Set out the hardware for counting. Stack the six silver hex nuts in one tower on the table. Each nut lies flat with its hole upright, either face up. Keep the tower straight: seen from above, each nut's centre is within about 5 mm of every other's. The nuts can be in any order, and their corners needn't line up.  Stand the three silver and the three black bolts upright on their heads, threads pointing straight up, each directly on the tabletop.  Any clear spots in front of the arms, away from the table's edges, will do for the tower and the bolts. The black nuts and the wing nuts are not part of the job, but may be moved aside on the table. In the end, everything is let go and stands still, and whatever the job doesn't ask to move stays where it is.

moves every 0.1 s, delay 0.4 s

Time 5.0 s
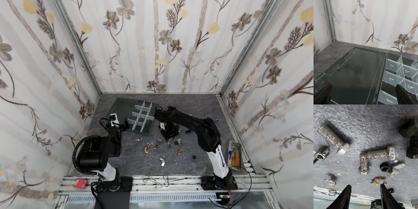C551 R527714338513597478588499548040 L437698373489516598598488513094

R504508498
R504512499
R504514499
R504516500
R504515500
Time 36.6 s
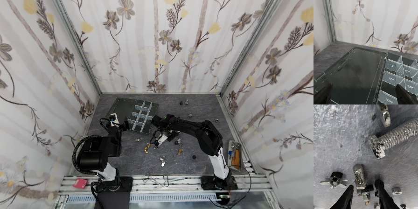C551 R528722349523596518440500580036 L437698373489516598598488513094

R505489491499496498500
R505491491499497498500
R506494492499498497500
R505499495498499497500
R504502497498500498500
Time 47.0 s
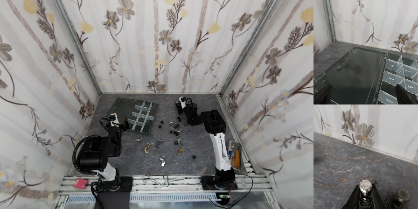C551 R548723429447521582584500554015 L437698373489516598598488513094

R501500502
R501499501
R501500501
hold
hold
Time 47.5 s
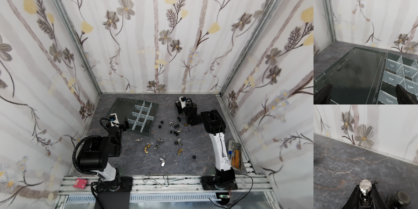C551 R548723429448520583584500553015 L437698373489516598598488513094

hold
hold
hold
R500500500500499500514
R500500500500499500513
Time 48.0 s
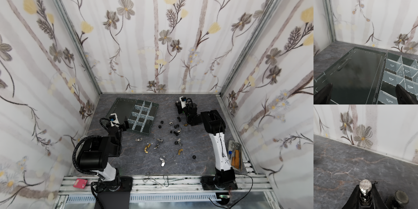C551 R548723430448520583585501552015 L437698373489516598598488513094

R499500500500499500512
R498494500
R498490501
R498490501
R498475501
R498460501
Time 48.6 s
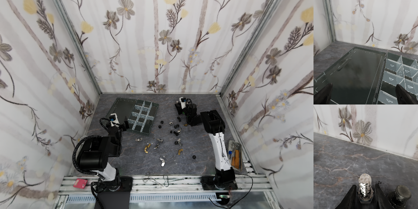C551 R549726429449522583585501552027 L437698373489516598598488513094

R499446501
R499431501504499501500
R493442493501498499500
R488463483497497497500
R482486469490494493500
R476500458484491489500
R477500463487492490500
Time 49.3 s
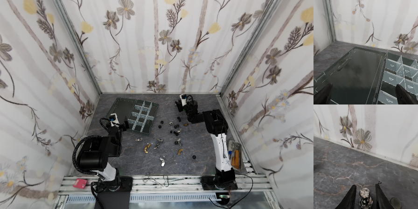C551 R548715430449521583585501552027 L437698373489516598598488513094

R476493462488491490500
R478493460488491489500
R483495464489492490500
R481495460488491489500
R480497457486491487500
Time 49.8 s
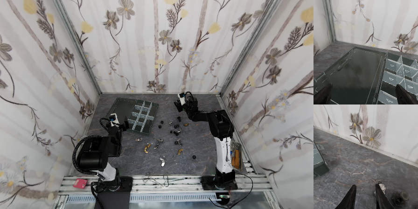C551 R543711421447536577582502557027 L437698373489516598598488513094

R483498462488492488500
R481495459488491488505
R481491459489491487505
R485487467491493489500
R482483465492492488500
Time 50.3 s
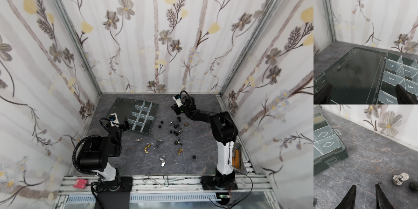C551 R536711409445554564577502564027 L437698373489516598598488513094

R482484462491491487500
R485486466492492489500
R484487462491491488500
R484488459490491486500
R487487465492492488500
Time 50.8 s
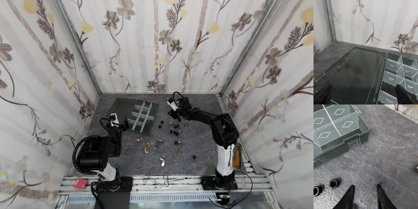C551 R530713396450572548571502571032 L437698373489516598598488513094

R485487461491492487505
R487491457490492485505
R490492463491493487500
R488496460490492485500
R489501457488491483500
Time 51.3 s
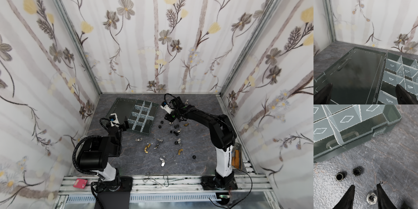C551 R522712383457584534564502577033 L437698373489516598598488513094

R492505462489493484500
R492512458488492483500
R494518455487492481500
R495517461489493483500
R494518462490494484500
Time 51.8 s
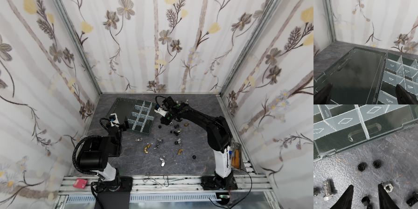C551 R515708372468592522556500583036 L437698373489516598598488513094

R497517465491495485500
R498515470492496486500
R498513474493497488500
R501510478494498490500
R502507481495498491500
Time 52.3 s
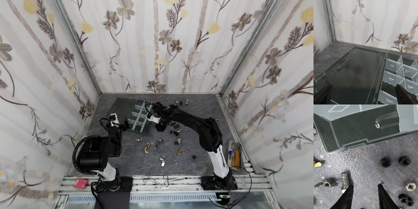C551 R509713359483598509547500588036 L437698373489516598598488513094

R502506484496498492500
R501506484496498493500
R501506484496498493500
R501506484496499493500
R501506485497499494500
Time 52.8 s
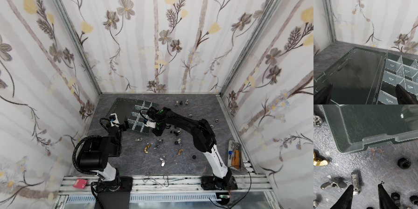C551 R506718352493600503544500590036 L437698373489516598598488513094

R502505486497499494500
R503503488497499495500
R504503490497499496500
R504502492498499496500
R504501492498499497500
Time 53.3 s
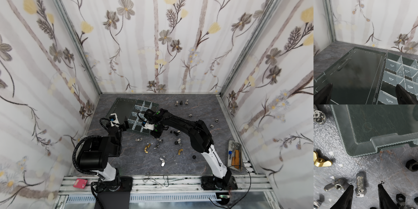C551 R505719350497600502542500591036 L437698373489516598598488513094

R504501492498499497500
R503501493498500497500
R502501495
R501501497
hold
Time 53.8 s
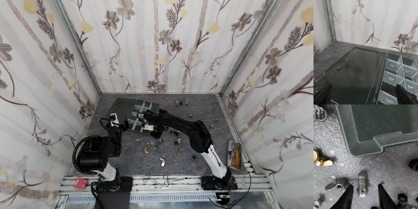C551 R505720348499600501542500591036 L437698373489516598598488513094

hold
hold
hold
R499503500500499501491
R499508498500498501491
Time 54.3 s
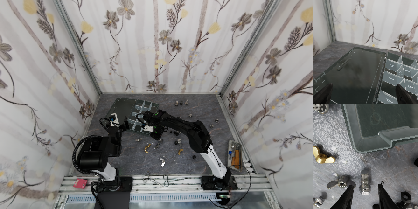C551 R506720347502600499542500591036 L437698373489516598598488513094

R499513498500498501494
R499518498
R498518499
R497517500
R498516500
R500516498
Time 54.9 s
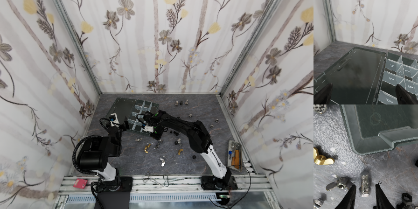C551 R506722347501600499542500591028 L437698373489516598598488513094

R501515497
R501515497
R501513498
R500510498
R500508498
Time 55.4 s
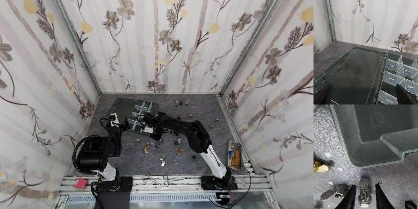C551 R505726347501600499542500591028 L437698373489516598598488513094

R500508498
R501508497
R501508497
R501506497
R500503498
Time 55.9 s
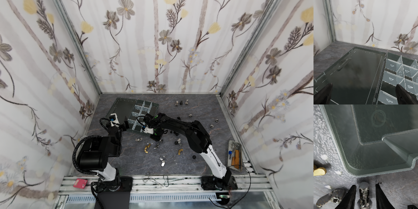C551 R505727347501600500542500591028 L437698373489516598598488513094

hold
hold
hold
hold
hold
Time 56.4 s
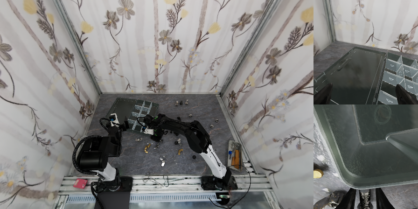C551 R506730346501600499541500591028 L437698373489516598598488513094

R501499500500500499473
R501499500500500499473
R501499500500500499486
R500499499500500500486
R500499499500500500486
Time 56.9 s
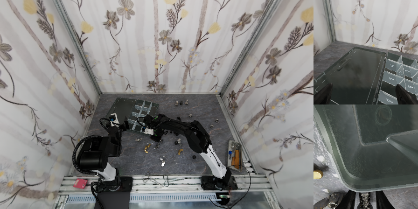C551 R506730346501600500540500592021 L437698373489516598598488513094

R500491499
R500482499
R501469501501502503490
R500456503503503507490
R501445513508506515490
R502434522512508522490
R505437533514510526490
R505446545515512527490
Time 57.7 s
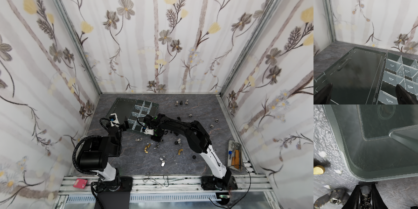C551 R507729345503600498540501592016 L437698373489516598598488513094

R502462542512510523490
R501475543513508522490
R501480546515508524490
R498479538514506522490
R497472546517506524490
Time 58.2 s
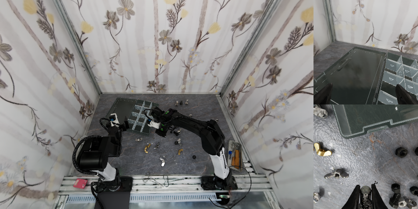C551 R512713352485599508548500588016 L437698373489516598598488513094

R496466554520507527490
R495467545518505524490
R499466549520506524490
R498465553522506525490
R496464545520505522490
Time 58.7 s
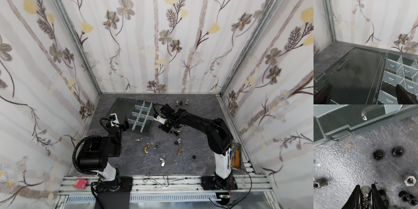C551 R517715362471594518556501583016 L437698373489516598598488513094

R498462550522506524490
R500459555525507525490
R499461547522505523490
R502459552523507523490
R501458556525507525490
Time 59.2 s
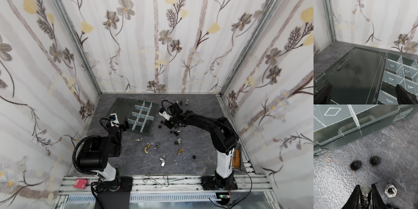C551 R521717374458585532563502578016 L437698373489516598598488513094

R499462547522506521490
R504469549522506521490
R507472551523507521490
R505473543521505519490
R509471546522507520490
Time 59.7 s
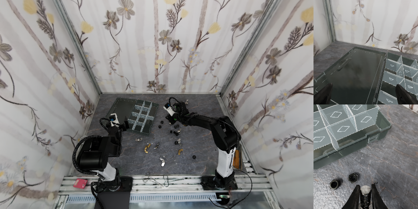C551 R524714388447568550569501573016 L437698373489516598598488513094

R510465549525507521490
R507463543524506519490
R511463545525506519490
R512458549527507520490
R509455544526505518490
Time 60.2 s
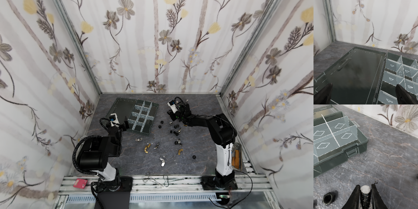C551 R528715401442552563574501567016 L437698373489516598598488513094

R511460546525505516490
R512462544523504515490
R510463541522503513490
R511472533518502511490
R509476525515501509490
